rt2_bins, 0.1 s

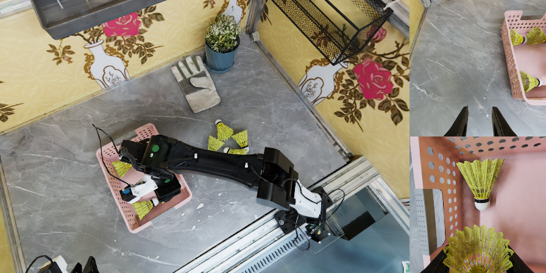R 271 75 86, -21 28 -93, 98 4 -21, 59. L 185 303 173, 74 0 -67, 0 -100 0, 30. Camera 155 -3 754, 29 -17 -94, -48 -88 1

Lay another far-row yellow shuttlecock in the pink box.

0 128 128 125 128 128 127 101 128 128 128 128 128 128 173
